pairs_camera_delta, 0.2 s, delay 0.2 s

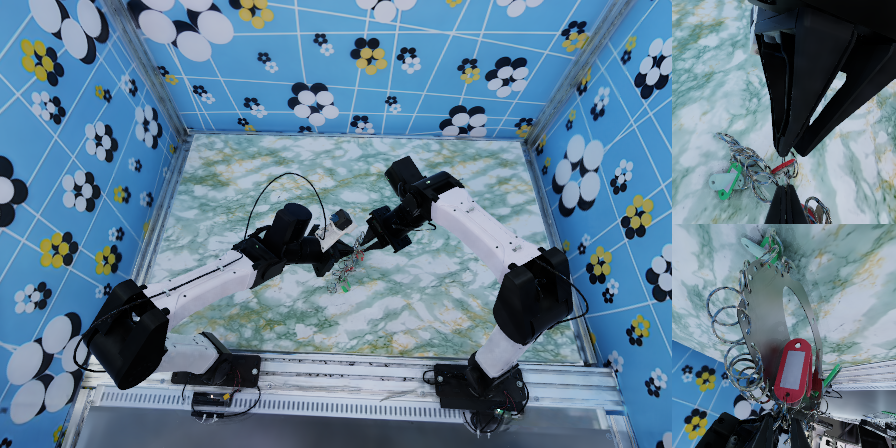R 71 51 842, -59 50 63, 52 83 -17, 10. L 28 62 841, 82 6 57, 35 73 -59, 1. Camera 918, -1 -50 -87

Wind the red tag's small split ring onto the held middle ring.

R: position x=-1 y=+5 z=+2 rotation rx=+0.8 ry=-0.4 rz=-0.7 grip=-1 | L: position x=+0 y=+0 z=+0 grip=-1
